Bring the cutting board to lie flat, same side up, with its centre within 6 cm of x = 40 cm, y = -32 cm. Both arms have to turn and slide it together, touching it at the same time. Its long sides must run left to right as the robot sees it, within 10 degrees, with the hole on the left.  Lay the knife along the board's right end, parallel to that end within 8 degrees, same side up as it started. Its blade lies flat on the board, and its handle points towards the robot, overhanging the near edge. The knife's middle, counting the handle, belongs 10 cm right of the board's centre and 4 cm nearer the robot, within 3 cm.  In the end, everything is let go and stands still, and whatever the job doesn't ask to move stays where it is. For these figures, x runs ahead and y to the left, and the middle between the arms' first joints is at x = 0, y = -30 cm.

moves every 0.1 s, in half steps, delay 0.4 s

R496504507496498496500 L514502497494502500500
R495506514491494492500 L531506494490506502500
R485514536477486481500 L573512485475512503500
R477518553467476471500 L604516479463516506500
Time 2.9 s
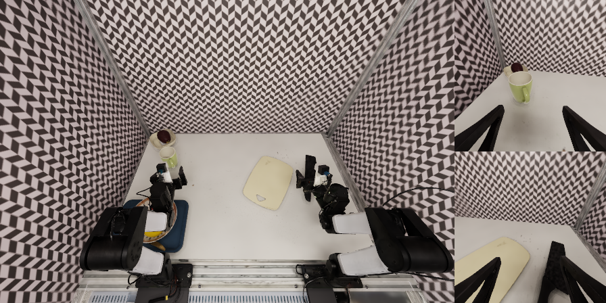C551 R590667359489513599599496512089 L435666360487515598599497513088

R470526563457470461500 L625524471451520511500
R466544559448466458500 L625536471444518512500
R464564551440466456460 L620554463434514514460
R461582546433464454460 L617564457431514517460
R460588539429462453460 L614562454430512518460
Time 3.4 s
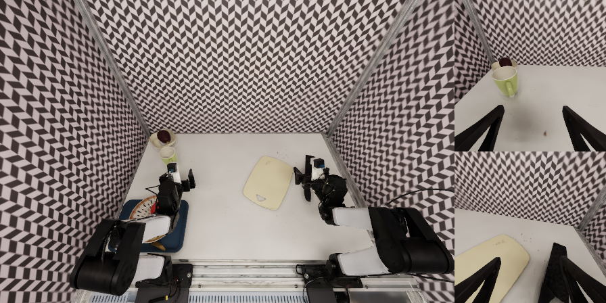C551 R588667366485522596598489518089 L450667358498525597600500502088

R464582535431462453460 L612562453431512519460
R465576530431462453460 L614560449431514519460
R469576526431464453479 L612556447434514519480
R472574523433466452500 L614550446434516519500
R476574519431466450500 L618548444434518517500
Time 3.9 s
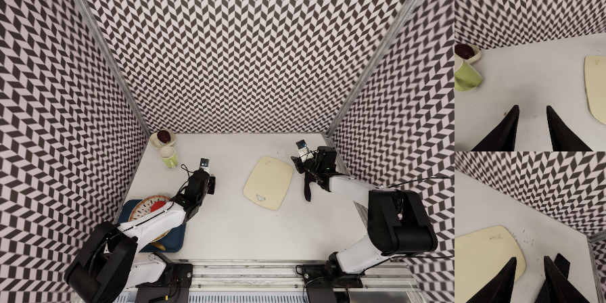C551 R583670383478553582587472541030 L480671353512556582598504482030

R482570510433468452500 L621546441434520517500
R486566503434468453500 L619546437434520517500
R493558485440474461500 L612544436434520517500
R497552472447480468500 L602540435437520517500
R502544455456486477500 L573532439445516516500
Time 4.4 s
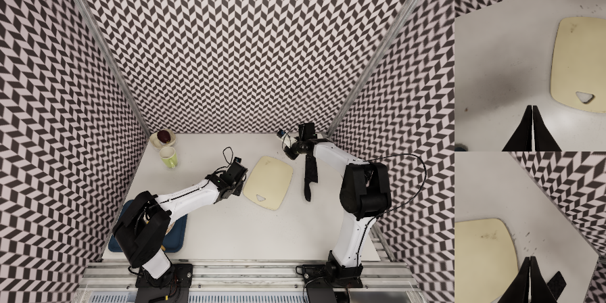C551 R575678399482580557567468567000 L509678348516583554594504466000

R505534452464490482500 L547526443455512515500
R505526455473492488500 L515520450465506513500
R504520465480494492500 L501514462475504512500
R500518472484496496500 L492510470482502510500
R500518477487496496500 L493508479487500507500
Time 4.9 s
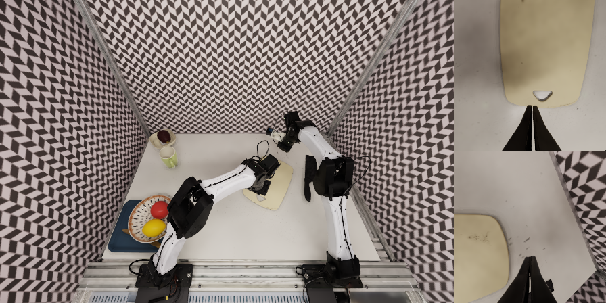C551 R573683406492593536552473581000 L535684343517596523588496453000

R498516482489498497500 L494508483492500506500
R497514486491498497500 L494508486494500506500
R497510489496498499500 L496506487494500506500
R497504494 L496506487494500506500
L497506489496500504500
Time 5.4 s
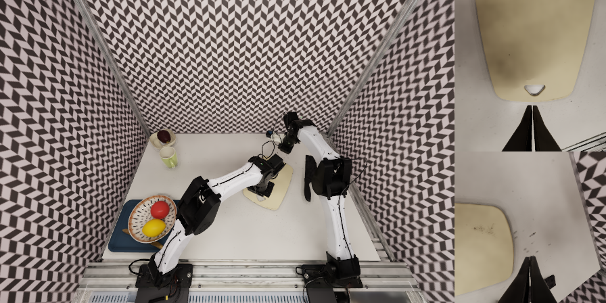C551 R574684402495595530550477583000 L537685339514598512587494452000

R500496500 L498504493
R501494501
R501494501
R501488504
R500488506
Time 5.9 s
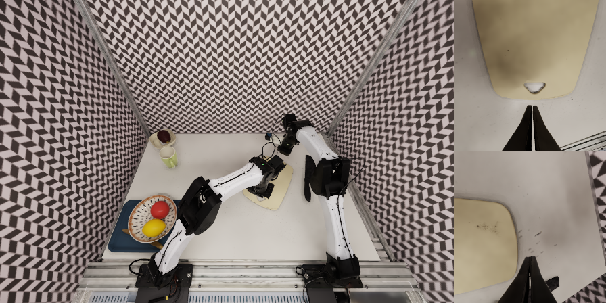C551 R573687400495596526549479585000 L536686337512599510587495451000

R500486503
R500486503
R500486503
R500484503
R500486503
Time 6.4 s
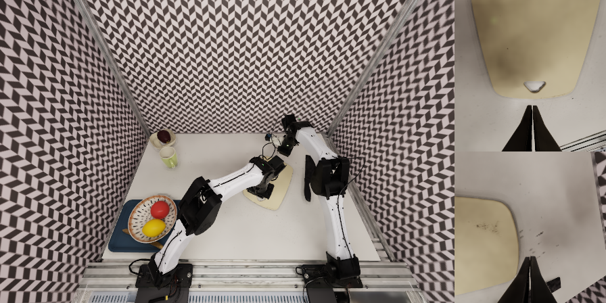C551 R573688400496597525549480585000 L536686337511599510587495452000

R500488503
R500494503
hold
hold
hold
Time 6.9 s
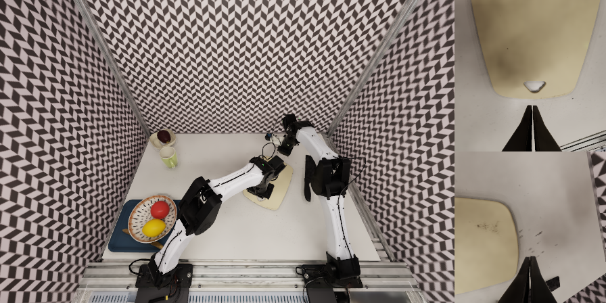C551 R573687400495596526549479585000 L536686337511599510587495452000

R503512500 L506510503
R504520499497502500500 L510518504
R507542498497504500500 L518538507501504499500
R513562496496506501500 L524554510503506497500
R511566494496506501500 L526550508504506496500
R511548500499506501500 L521542507504506496500
R509528508503506503500 L513534501503506497500
